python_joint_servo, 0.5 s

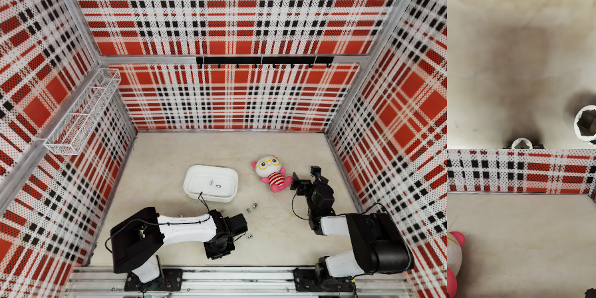R joints 3 85 16 57 5 -1, 379 -305 116, 97 -6 -22, -5 -100 4, 87. L joints -66 93 50 -48 7 -83, 85 66 15, -12 -3 -99, 30 -95 0, 11. Camera -114 51 886, 64 0 -77, 0 -100 0
right.servo_j([0.052, 1.485, 0.272, 0.999, 0.094, -0.019])
right.gripper.move(0.087)
left.servo_j([-1.145, 1.623, 0.871, -0.838, 0.119, -1.442])
left.gripper.move(0.011)

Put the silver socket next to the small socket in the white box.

left.servo_j([-1.051, 1.579, 1.018, -1.041, 0.093, -1.348])
left.gripper.move(0.000)
